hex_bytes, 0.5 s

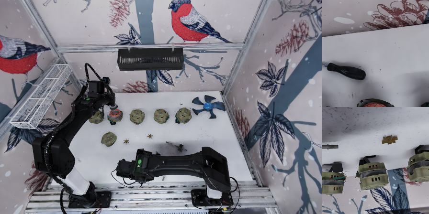R -65 719 301, 6 65 76, -97 -13 19, 64. L -305 631 606, 1 63 78, 99 7 -8, 7. Camera 880, -1 77 64, 100 1 0

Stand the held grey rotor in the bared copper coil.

8008008008008008005097A480285C811803802FFF
